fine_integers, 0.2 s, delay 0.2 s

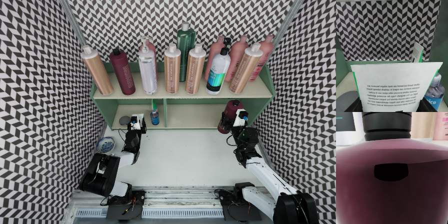R 366 -274 293, 100 6 6, 6 -100 0, 77. L 398 260 202, 100 3 0, 3 -100 -1, 60. Camera -110 65 899, 63 1 -78, 0 -100 -1
36627,-27358,29269,-21250,-616,-22505,7658,39844,25993,20207,-21956,-228,-22003,5953

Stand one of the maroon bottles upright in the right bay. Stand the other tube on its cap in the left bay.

36840,-25458,25975,-21113,-615,-22689,3689,46013,26101,19422,-22204,237,-21951,2005
